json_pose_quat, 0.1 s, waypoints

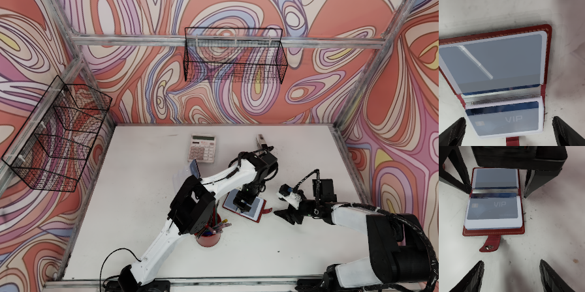R 278 -184 47, 36 67 -65, 88 -47 2, 60. L 311 -67 36, 1 -1 -100, 85 -53 2, 93. Camera -115 59 891, 63 -2 -77, -1 -100 1
{"right": {"position": [0.278, -0.184, 0.047], "rotation": [0.211, -0.775, -0.472, -0.364], "gripper": 0.060}, "left": {"position": [0.311, -0.067, 0.036], "rotation": [0.008, 0.875, 0.483, 0.003], "gripper": 0.093}}

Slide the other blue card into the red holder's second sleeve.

{"right": {"position": [0.291, -0.220, 0.075], "rotation": [0.201, -0.779, -0.502, -0.316]}, "left": {"position": [0.313, -0.058, 0.039], "rotation": [-0.012, 0.930, 0.367, 0.016], "gripper": 0.094}}
